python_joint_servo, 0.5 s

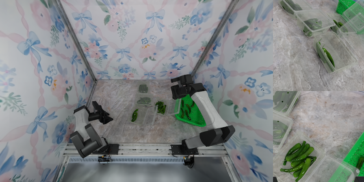R joints 11 85 93 -64 -1 -7, 327 -243 233, 54 13 -83, 31 -95 6, 34. L joints 35 76 49 -75 65 78, 204 281 128, 45 -79 -41, -70 -60 39, 74. Camera -126 59 886, 62 1 -78, 1 -100 -1
right.servo_j([0.196, 1.492, 1.631, -1.123, -0.018, -0.130])
right.gripper.move(0.034)
left.servo_j([0.613, 1.319, 0.858, -1.315, 1.136, 1.356])
left.gripper.move(0.074)

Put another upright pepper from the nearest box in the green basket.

right.servo_j([0.480, 1.525, 1.668, -1.210, 0.101, 0.189])
